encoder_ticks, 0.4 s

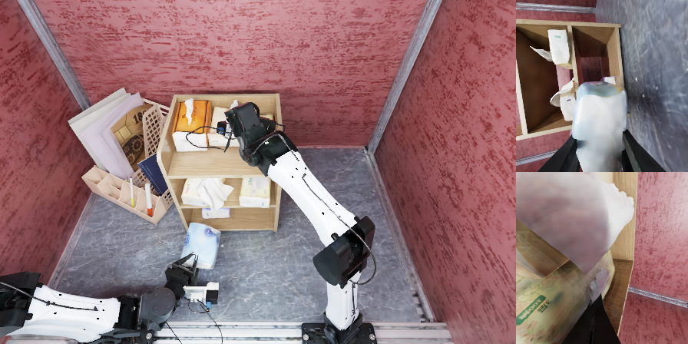R joints 37 107 120 -51 40 -56, 453 -100 375, 87 -16 -46, 43 -20 88, 0. L joints -80 62 3 38 -56 73, 176 98 126, 90 -38 -21, -19 9 -98, 42. Camera -139 -87 905, 64 1 -77, 1 -100 0
2467,3262,3409,1473,2500,1408,0,1137,2754,2088,2479,1416,2880,42

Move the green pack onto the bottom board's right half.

2467,3268,3404,1454,2500,1404,0,1137,2754,2088,2479,1416,2880,36
